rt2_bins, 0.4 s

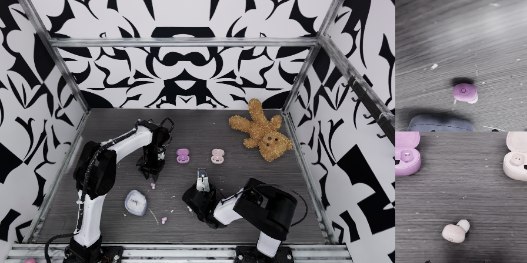R 276 -83 33, 86 5 -51, 5 -100 -1, 37. L 289 131 57, -34 8 -94, -31 -95 3, 38. Camera -116 -61 891, 62 -1 -78, 0 -100 1

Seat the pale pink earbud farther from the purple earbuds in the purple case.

0 141 133 124 131 125 90 157 128 128 128 128 128 128 155
